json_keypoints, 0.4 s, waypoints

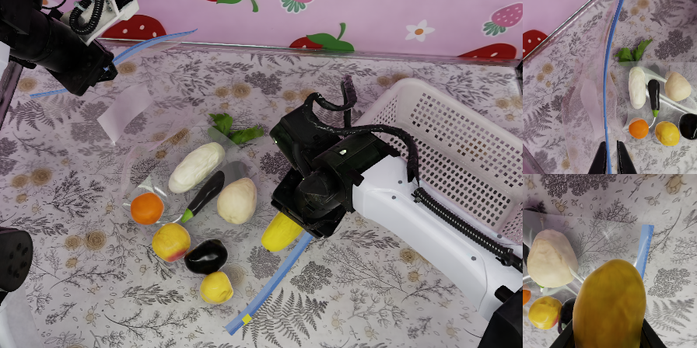R 297 -51 131, 15 20 -97, -50 -83 -25, 43. L 420 229 311, 40 -29 -87, -66 -75 -5, 8. Camera -17 4 839, 48 0 -88, 5 -100 2
{"right": {"points": [278.3, -74.3, 247.6, 312.3, -24.6, 139.2, 281.1, -77.1, 123.6]}, "left": {"points": [372.4, 264.2, 415.7, 411.1, 218.6, 310.7, 429.5, 239.6, 312.1]}}

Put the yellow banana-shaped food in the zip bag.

{"right": {"points": [289.3, -49.3, 192.2, 317.7, -15.5, 80.2, 305.1, -29.9, 74.4]}, "left": {"points": [372.1, 263.9, 415.7, 413.5, 221.4, 310.9, 426.6, 236.4, 312.0]}}
